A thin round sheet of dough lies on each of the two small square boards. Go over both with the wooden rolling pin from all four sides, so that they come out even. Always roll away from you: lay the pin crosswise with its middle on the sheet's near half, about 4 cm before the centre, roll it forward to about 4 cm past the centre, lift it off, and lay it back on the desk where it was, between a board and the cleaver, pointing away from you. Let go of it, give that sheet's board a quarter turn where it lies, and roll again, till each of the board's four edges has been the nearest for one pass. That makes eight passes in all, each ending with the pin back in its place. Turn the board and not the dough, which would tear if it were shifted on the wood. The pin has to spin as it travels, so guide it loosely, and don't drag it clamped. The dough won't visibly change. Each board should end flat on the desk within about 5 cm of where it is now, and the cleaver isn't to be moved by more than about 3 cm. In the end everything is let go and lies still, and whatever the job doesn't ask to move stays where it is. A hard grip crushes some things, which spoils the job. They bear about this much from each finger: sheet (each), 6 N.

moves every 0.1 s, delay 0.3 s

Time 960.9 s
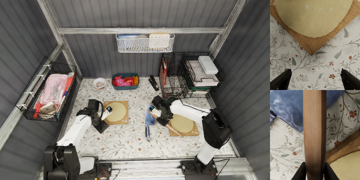C551 R546711349506600506566491575027 L435706348502596527570518431088

R529490502505477501490
R530490502506474501490
R524492500505478501490
R528493499505476501490
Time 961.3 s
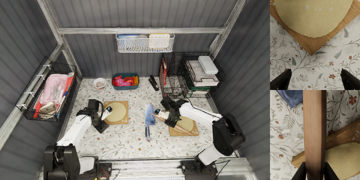C551 R556710348505599509551490586027 L435706348502596527570518431088

R528494501506474501490
R523496500505478501490
R522497500504479501490
R516499502505479502490
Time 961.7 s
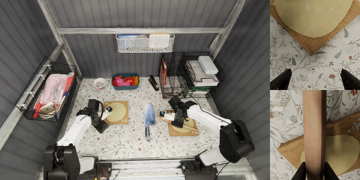C551 R566710348505599512533487593027 L435706348502596527570518431088

R516502499504479502490
R515501500504482503490
R509500503505484503490
R504500504505487504490
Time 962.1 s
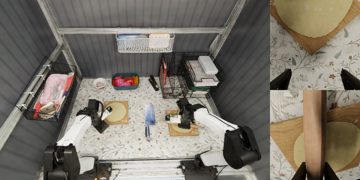C551 R575712346505599514516486598027 L435706348502596527570518431088

R502500504505489504490
R501500504505491504490
R502500504505492504490
R500498504504494504490
